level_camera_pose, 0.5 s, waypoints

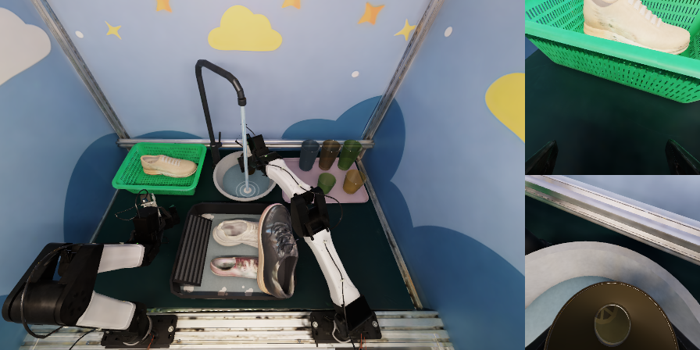R -49 716 672, -34 68 65, 89 0 46, 77. L -383 737 417, -27 47 84, 95 -2 32, 96. Camera 794, 1 77 64, 100 -2 0
R488679418466568565589500546077 L404684354473547584595498532096

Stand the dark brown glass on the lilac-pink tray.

R488679418466568565589500546066
